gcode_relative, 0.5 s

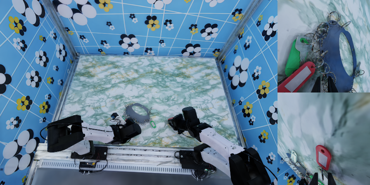R 196 -161 21, 38 52 -77, -72 -36 -59, 14. L 192 81 22, 72 -16 -67, 47 -60 65, 11. Camera -115 12 918, 50 3 -87, 5 -100 -1

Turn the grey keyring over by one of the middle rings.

T1 G91 G1 X0.1 Y0.1 Z0.4 A0.0 B0.0 C0.0 S12.3
T2 G91 G1 X-0.2 Y-0.2 Z-0.1 A0.0 B0.0 C0.0 S10.1
